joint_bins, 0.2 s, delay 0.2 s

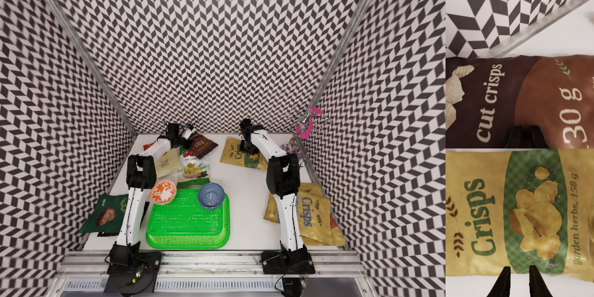R joints 15 135 121 -61 9 29, 512 -201 79, 28 -9 -95, -27 -96 1, 18. L joints -8 154 131 -24 25 21, 642 149 28, 54 -50 -68, -63 -77 6, 7. Camera -45 -55 793, 64 1 -77, 0 -100 -1

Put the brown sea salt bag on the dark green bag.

128 128 128 128 128 128 54 123 128 135 122 125 124 4
